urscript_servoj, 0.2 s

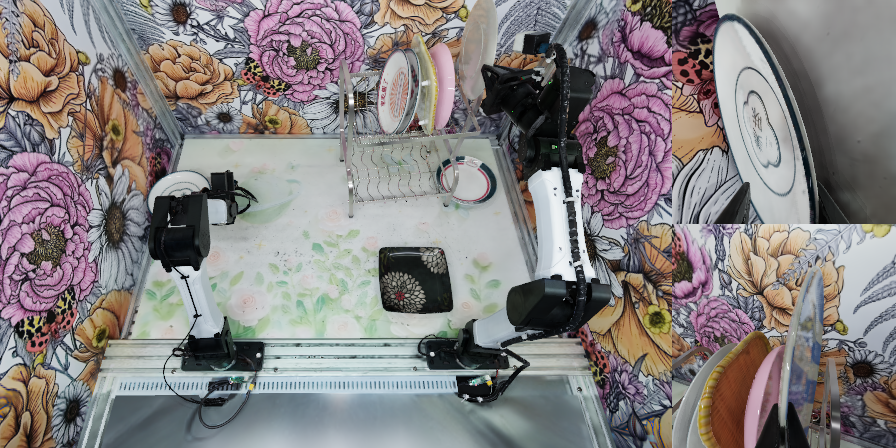R joints -6 88 100 -14 -27 1, 465 -282 492, 94 35 -3, 35 -94 -4, 5. L joints 4 119 60 8 -43 51, 442 449 30, 42 71 -56, -29 -48 -83, 39. Camera -153 30 951, 50 -1 -87, -1 -100 1
servoj([-0.1086, 1.5346, 1.7373, -0.2457, -0.4714, 0.0114]) # right
rq_move(241) # right
servoj([0.0622, 2.0775, 1.0511, 0.1425, -0.7571, 0.8844]) # left
rq_move(147) # left

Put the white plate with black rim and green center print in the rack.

servoj([-0.0930, 1.5447, 1.7247, -0.2383, -0.5538, 0.0229]) # right
rq_move(255) # right
rq_move(146) # left
